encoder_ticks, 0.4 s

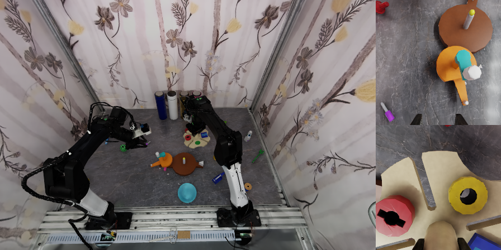R joints 25 129 131 -89 1 -11, 403 -118 149, 5 1 -100, 59 -81 2, 29. L joints -7 92 79 -61 39 65, 320 155 181, 11 -63 -77, -98 -18 0, 29. Camera -141 -59 877, 64 -1 -77, -2 -100 0
2327,3519,3537,1041,2059,1919,29,1964,3098,2947,1349,2488,2786,29

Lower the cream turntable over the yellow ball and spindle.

2363,3434,3470,1057,1994,1699,0,1964,3098,2947,1349,2488,2786,30
